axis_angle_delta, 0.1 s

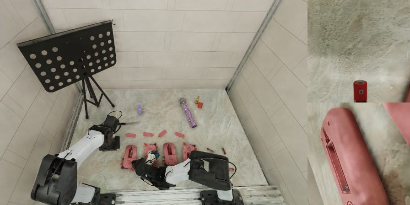R 179 127 32, 56 61 -56, -39 -41 -83, 0. L 252 245 72, 17 1 -98, 10 -100 0, 9. Camera -106 53 902, 63 -4 -78, -3 -100 3

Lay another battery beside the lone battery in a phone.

right position: -0.1 -0.3 -0.6; rotation: -0.95 0.33 -0.01 1.7
left position: -1.8 -5.6 0.6; rotation: -0.04 0.76 -0.65 10.9; gripper: 0.0
